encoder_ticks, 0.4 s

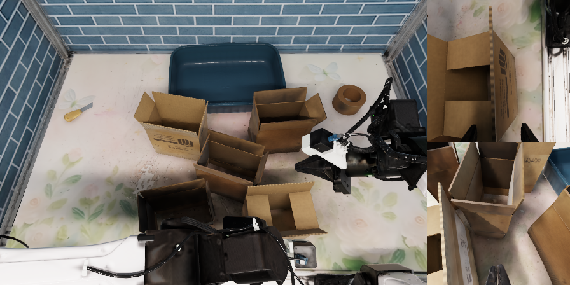R joints 4 70 52 -52 -51 -67, 234 -163 174, 17 79 -59, 98 -20 1, 0. L joints -83 84 66 -36 -14 15, 86 -70 170, 32 -54 -78, -94 -4 -35, 39. Camera -2 10 715, 48 3 -88, 2 -100 -2
2089,2841,2635,1453,1467,1290,0,1103,3000,2804,1636,1885,2213,39

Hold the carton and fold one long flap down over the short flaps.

2090,2845,2639,1443,1452,1292,0,1106,2994,2795,1644,1875,2219,39
